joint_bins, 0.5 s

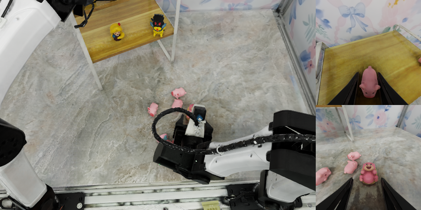R joints 70 95 29 -3 67 69, 230 -126 41, 91 -18 -38, -20 -98 -3, 61. L joints -31 107 120 -48 -26 -16, 477 112 347, 85 0 -52, -1 -100 -1, 45. Camera -41 -4 701, 45 -2 -89, -5 -100 0

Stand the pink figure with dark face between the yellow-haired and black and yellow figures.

111 137 121 168 122 98 169 119 112 123 118 122 124 126
